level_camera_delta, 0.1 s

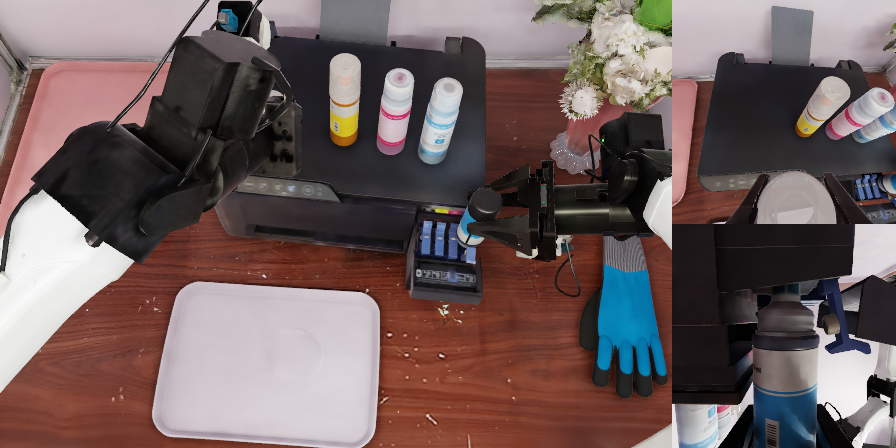R 175 628 338, -93 34 13, -15 -1 -99, 36. L -63 487 377, 24 60 76, 97 -16 -19, 37. Camera 830, 0 89 46, 100 0 0

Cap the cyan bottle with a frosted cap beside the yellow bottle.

R500504500499500498484 L496477460499491497483
